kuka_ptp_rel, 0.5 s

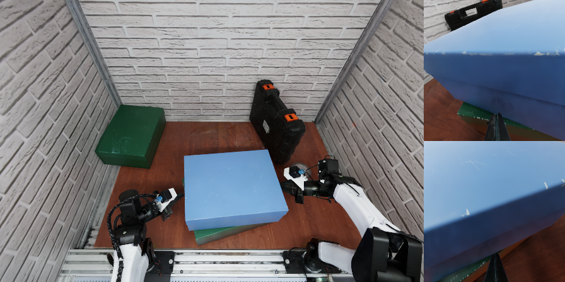R joints -9 68 41 -47 -63 -72, 233 -194 169, 27 86 -44, 95 -31 -1, 0. L joints 10 24 10 -12 61 37, 195 186 166, 57 -79 -22, -82 -53 -23, 0. Camera -121 73 883, 63 -1 -78, 0 -100 1

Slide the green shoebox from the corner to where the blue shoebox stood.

R: PTP_REL {A1 -0.24, A2 0.00, A3 0.00, A4 -0.43, A5 -0.16, A6 -0.07}
L: PTP_REL {A1 5.10, A2 6.47, A3 -0.81, A4 13.89, A5 -2.49, A6 -17.52}
